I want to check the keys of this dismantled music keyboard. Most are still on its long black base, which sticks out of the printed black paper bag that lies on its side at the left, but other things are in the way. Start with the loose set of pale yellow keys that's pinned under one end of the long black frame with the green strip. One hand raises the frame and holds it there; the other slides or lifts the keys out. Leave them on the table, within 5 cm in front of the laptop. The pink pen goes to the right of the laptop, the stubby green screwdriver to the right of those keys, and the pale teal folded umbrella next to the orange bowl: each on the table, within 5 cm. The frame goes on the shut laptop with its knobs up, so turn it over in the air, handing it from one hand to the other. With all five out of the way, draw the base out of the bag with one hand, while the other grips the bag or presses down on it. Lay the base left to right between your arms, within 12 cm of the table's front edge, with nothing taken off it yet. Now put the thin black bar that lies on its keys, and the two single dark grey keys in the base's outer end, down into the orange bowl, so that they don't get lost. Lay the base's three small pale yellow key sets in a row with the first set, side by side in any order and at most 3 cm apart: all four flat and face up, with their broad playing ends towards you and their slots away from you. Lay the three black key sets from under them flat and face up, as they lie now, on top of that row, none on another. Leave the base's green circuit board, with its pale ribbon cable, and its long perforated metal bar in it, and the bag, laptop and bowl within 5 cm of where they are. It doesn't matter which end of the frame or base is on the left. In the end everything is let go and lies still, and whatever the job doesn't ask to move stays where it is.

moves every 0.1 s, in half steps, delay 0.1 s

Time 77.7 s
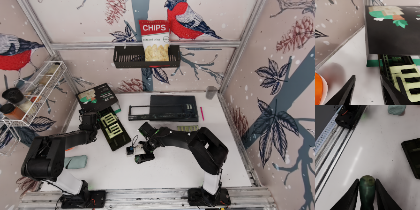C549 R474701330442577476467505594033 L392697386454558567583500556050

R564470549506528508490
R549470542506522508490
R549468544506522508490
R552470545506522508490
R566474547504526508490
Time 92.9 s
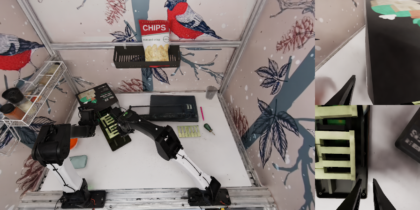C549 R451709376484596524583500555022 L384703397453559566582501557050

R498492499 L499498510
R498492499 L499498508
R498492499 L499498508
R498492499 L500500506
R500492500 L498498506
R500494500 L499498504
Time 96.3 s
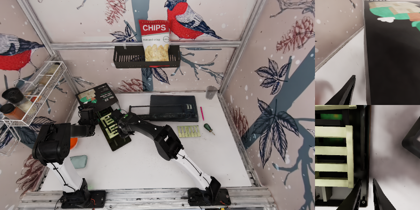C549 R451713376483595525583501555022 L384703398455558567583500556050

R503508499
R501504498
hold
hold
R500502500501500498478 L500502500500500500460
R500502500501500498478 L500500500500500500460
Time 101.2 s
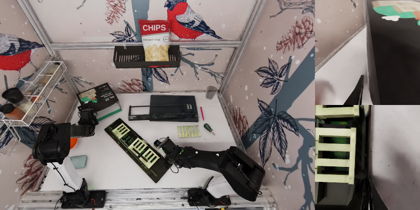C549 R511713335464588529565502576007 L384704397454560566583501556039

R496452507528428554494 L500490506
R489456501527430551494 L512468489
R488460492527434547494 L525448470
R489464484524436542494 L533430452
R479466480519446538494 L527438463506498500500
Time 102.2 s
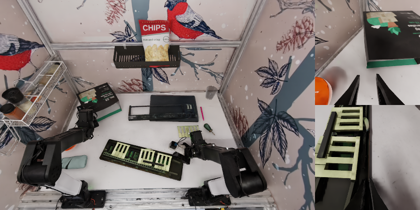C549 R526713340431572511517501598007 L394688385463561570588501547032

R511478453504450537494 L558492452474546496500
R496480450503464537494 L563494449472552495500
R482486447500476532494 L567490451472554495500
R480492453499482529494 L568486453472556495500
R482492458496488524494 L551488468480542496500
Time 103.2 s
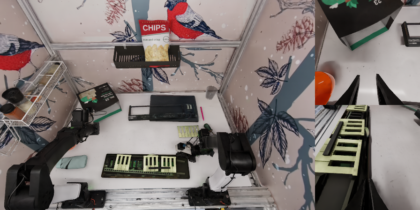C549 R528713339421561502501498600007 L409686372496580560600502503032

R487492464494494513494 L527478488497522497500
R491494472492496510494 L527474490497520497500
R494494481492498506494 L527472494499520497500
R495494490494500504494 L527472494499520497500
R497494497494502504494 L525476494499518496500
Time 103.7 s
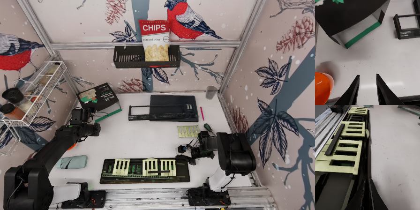C549 R527713335419558499498499600007 L413685369503583555600501492032

R496494499 L523476493499518496500
R497494501 L518476497503514497500
R497494503 L515476501505510497500
R497494503 L511476506507506498500
R497494503 L510476508507506498500
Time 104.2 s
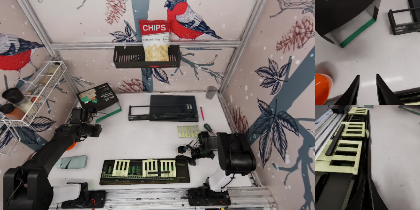C549 R527713334419558498498500600007 L414685367506584553599500488032

R497494503 L510478508507504498500
R497494503 L510478508507504498500
R499496504 L508480509507504498500
R498496506 L504486506
R498496506 L501494503
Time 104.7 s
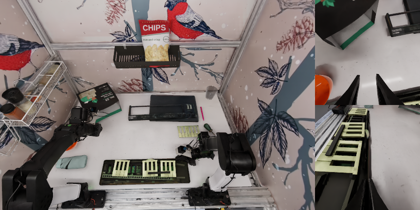C549 R527713334418558498498501600007 L416682368508583555599500486032

R498496506
R498496506
R499496504
R498496506
R498496506
R498496506
R498496506
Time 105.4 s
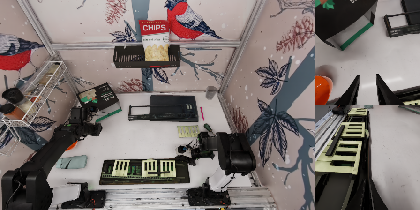C549 R527713334418558498498502600007 L416682368509583556599499485032

R499496504
R499498504
R499498502
hold
hold
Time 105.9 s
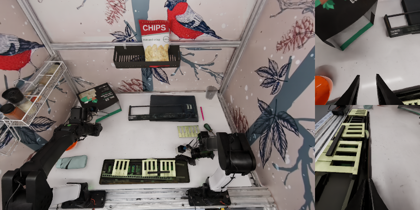C549 R527712334418557498499501600007 L416682368509583556599499485032

hold
R500498500503500499514
R502500501503500499514
R504502501503500497512
R513516500504498487500
R515522501504498482500
R515522501504498482500
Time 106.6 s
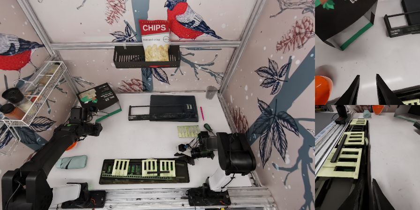C549 R525709334414550499500503600020 L416682368509583556599499485032

R515504501504498482500 L526506485497510503500
R513484500503498484500 L551510468494522506500
R511470499503498486500 L565514458491528509500
R521466501499502485500 L565524446485530512500
R533468496493506483500 L563532439482530515500
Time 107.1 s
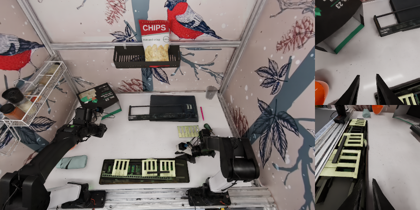C549 R526703336416554501500498600020 L428681364516583554595502469032

R539472496490508480500 L556536439482528517500
R555484499487512475500 L555534436482528517500
R569496502484516472500 L554532438482526517500
R573504501485518470500 L550530439482526517500
R578504501485518468500 L551528441484526518500
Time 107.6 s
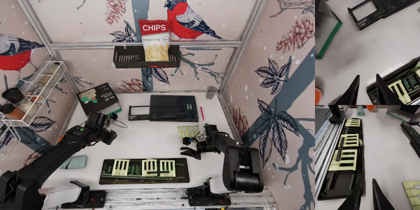C549 R535697339421561508511502599020 L442683355521587545586505449032

R578502501486516466500 L553524444484526518500
R578502505486516466500 L553522448485524518500
R579504503484516465500 L556520451485526518500
R582504502484518465500 L556518451485524518500
R580504501484518467500 L551518454485522518500
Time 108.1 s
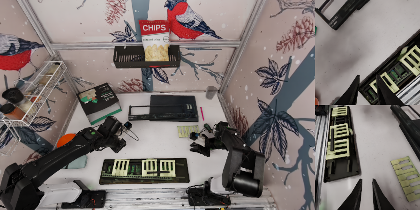C549 R549695343433573515525503597020 L456685344523591534571508430032

R581502504484520467500 L551518454485522518500
R583502504484520467500 L554518453485524518500
R581502504483520469500 L551520454487524519500
R583504504481522468500 L552520452487524519500
R585504503479524468500 L553520450487524521500
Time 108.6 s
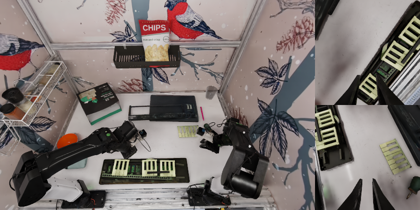C549 R563691346448583521538501592020 L471687335523594524554508417032

R581508504479524470500 L551518454487524519500
R585508505479524470500 L552520452487526521500
R587506504479526468500 L550524451487528521500
R587506506480526470500 L548524451487528521500
R564508498483518475500 L549532449487530521500
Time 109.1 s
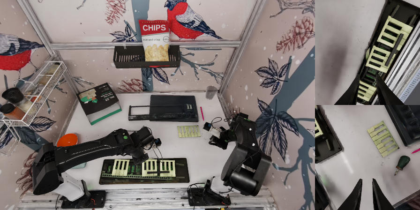C549 R578688350466591523553499585020 L487688326519597514535507406032

R542514493484512484500 L546536450487530521500
R525518489487506489500 L542536451487530521500
R520516492488504492500 L520530465489520520500
R519514494490504492500 L512532470490518518500
R519514494490504492500 L506532475491516516500
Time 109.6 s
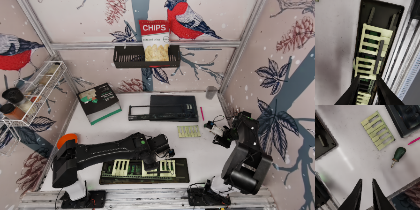C549 R580689349469593520555500584020 L496692320516598508520505402032

R516510495492502493500 L509536473491516516500
R511506497496502494500 L509536473491514516500
R506502500 L506532477491512514500
L503528480493510515500
L498528480493510515500
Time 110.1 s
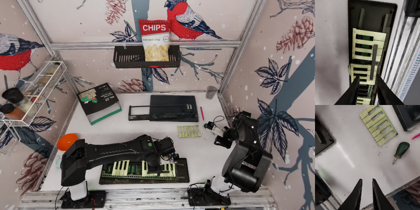C549 R582690349472595517556501583020 L501695317514599505511503401032

L498528480493510515500
L497528482493508515500
L495528484493506515500
L492524487494504513500
L487522487494504513500
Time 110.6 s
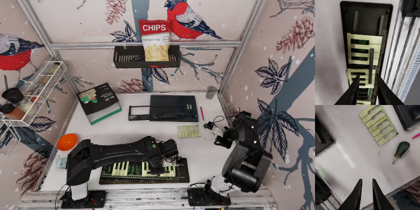C549 R582690349472595517556501583020 L503697316512599503507502400032

L485518489494502513500
L485518489494502511500
L485518489494502511500
L485520489494502511500
L486518491496500511500
L490514492497500509500
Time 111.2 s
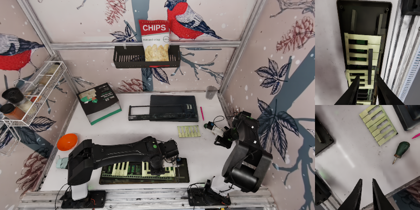C549 R582690349472595517556501583020 L502698315510599502506501400032

L493506496
hold
L501496503
L501496503
L501496503
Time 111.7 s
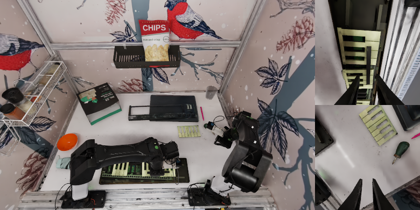C549 R582690349472594518556501583020 L501699314507600501506500400032

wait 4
L503510499
L505518497
L503520497
L501528496
L497534497
L495538496
L495540496
L497538497
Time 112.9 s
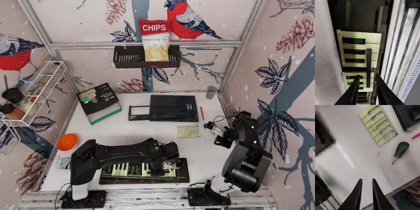C549 R582690349472594518556501583020 L502702314508600501506500400032

L497534497
L497528497
L495524496
L493522496
L493522496
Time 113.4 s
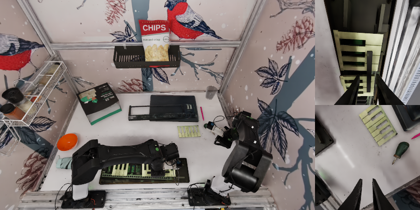C549 R582690349472594518556501583020 L502704315509600501506501400032

L493520496
L493518496
L493516496
L495510496
L498504499
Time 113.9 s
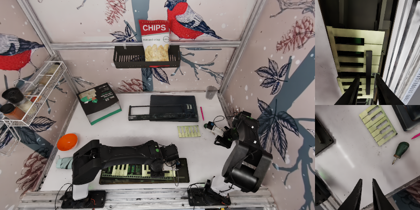C549 R582690349472594518556501583020 L501706314507600500506500400032

hold
hold
hold
L500500500500500500475
L500500500500500500475
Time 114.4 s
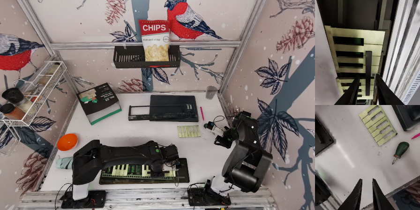C549 R582690349472594518556501583020 L502706314507600501506500400019

L500500500500500500489
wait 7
L500474500
L500448500
L490418505503494499500
L482396511506488496500
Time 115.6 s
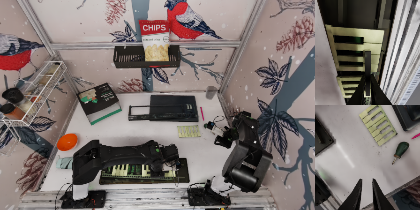C549 R582690349472594518556501583020 L502703314506600500507500400009

L452390518511474493500
L430388525516462491500
L416408531518456489500
L403434537519452494500
L422462531513460498500
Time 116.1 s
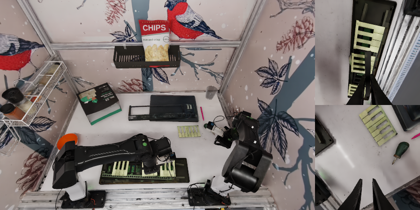C549 R582690349472594518556501583020 L489686317511599510528507404010

L426474532514462496500
L425478534516462495500
L428480533517466493500
L431474536518464489500
L430476540521462488500
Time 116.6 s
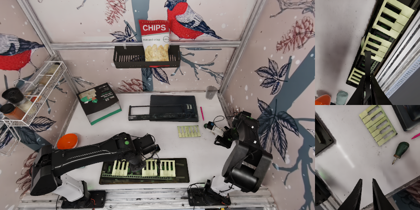C549 R582690349472594518556501583020 L476685321508598518546512412009

L437482538518466489500
L432482539520464490500
L429482542520464490500
L435482537520466490500
L430480538520466490500
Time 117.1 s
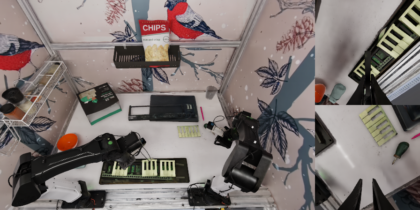C549 R582690349472594518556501583020 L459684327505596528566518427010

L428482539520464490500
L433484537520468492500
L430484538522466492500
L428484539522466491500
L433484537520468492500
